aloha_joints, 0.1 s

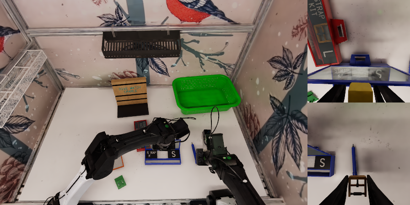R joints 6 49 26 -37 0 7, 215 -283 77, 49 5 -87, 0 -100 -6, 38. L joints -61 135 118 -67 -14 -59, 270 -99 66, 26 3 -97, -1 -100 -3, 52. Camera -116 -58 876, 63 0 -77, -2 -100 -1
[-1.070, 2.357, 2.067, -1.173, -0.250, -1.037, 0.59, 0.096, 0.847, 0.452, -0.647, -0.005, 0.119, 0.43]

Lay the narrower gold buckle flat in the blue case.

[-1.054, 2.367, 2.101, -1.183, -0.258, -1.014, 0.61, 0.104, 0.842, 0.505, -0.681, -0.037, 0.146, 0.00]
